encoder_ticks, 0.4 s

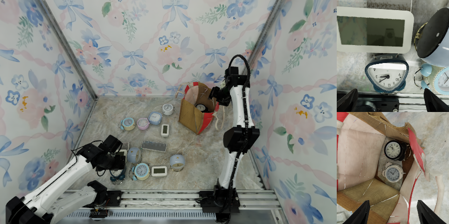R joints -5 122 141 -86 -12 19, 468 -314 262, 39 17 -90, -31 -90 -31, 68. L joints -29 54 42 -70 -4 -33, 139 242 104, 15 -1 -99, 8 -100 2, 92. Camera -120 -42 884, 63 0 -78, 0 -100 0
1989,3434,3648,1072,1914,2263,68,1723,2659,2527,1255,2007,1669,92

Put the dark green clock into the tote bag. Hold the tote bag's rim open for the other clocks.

1967,3384,3601,1084,1889,2321,66,1750,2703,2500,1252,2038,1686,92
